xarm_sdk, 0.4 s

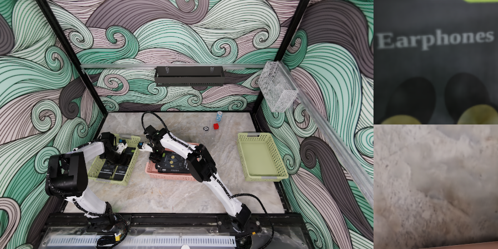R 341 124 36, 6 29 -96, 98 -18 1, 68. L 302 307 25, 14 -22 -97, -12 -97 20, 81. Camera -133 -66 883, 65 1 -76, 0 -100 -1
right.set_servo_cartesian([341.2, 124.5, 35.6, 179.6, -17.1, 79.6])
right.set_gripper_position(616)
left.set_servo_cartesian([302.3, 307.1, 25.0, 168.3, -9.4, -5.1])
left.set_gripper_position(730)

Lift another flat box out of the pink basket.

right.set_servo_cartesian([341.6, 123.7, 34.8, 179.3, -17.0, 79.6])
right.set_gripper_position(614)
left.set_servo_cartesian([302.3, 307.0, 25.1, 168.3, -9.4, -5.1])
left.set_gripper_position(723)
